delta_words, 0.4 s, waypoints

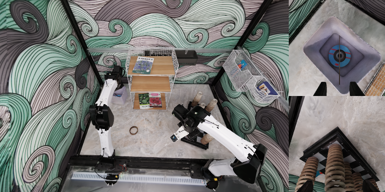R 246 703 269, 17 98 11, -50 -1 87, 65. L -244 688 621, -31 84 44, 83 2 56, 30. Camera 897, -2 79 62, 100 2 0

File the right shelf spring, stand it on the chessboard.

done
